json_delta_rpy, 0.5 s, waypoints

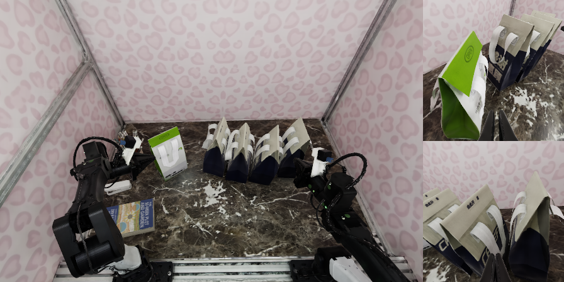R 311 -242 235, 94 30 -15, 26 -94 -23, 0. L 338 285 233, 53 -79 -30, -80 -58 12, 8. Camera -115 56 879, 63 1 -77, -1 -100 -2

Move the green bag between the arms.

{"right": {"rotation": {"roll": 0.0, "pitch": 0.0, "yaw": -0.8}}, "left": {"position": {"x": 27.4, "y": 21.1, "z": -14.5}, "rotation": {"roll": -3.7, "pitch": 1.0, "yaw": 1.6}, "grip": 0.22}}
